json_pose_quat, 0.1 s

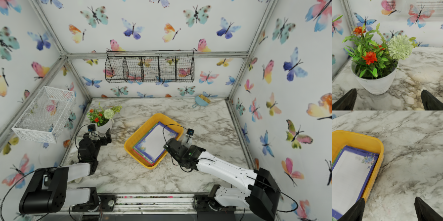R 238 -155 158, 68 -10 -73, -29 -94 -15, 76. L 349 322 146, 98 7 -21, 7 -100 -2, 94. Camera -120 -65 901, 63 0 -77, -1 -100 -1
{"right": {"position": [0.238, -0.155, 0.158], "rotation": [0.013, -0.915, 0.166, -0.368], "gripper": 0.076}, "left": {"position": [0.349, 0.322, 0.146], "rotation": [0.028, -0.776, -0.020, -0.630], "gripper": 0.094}}

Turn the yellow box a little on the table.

{"right": {"position": [0.227, -0.142, 0.155], "rotation": [-0.010, -0.921, 0.238, -0.310], "gripper": 0.075}}
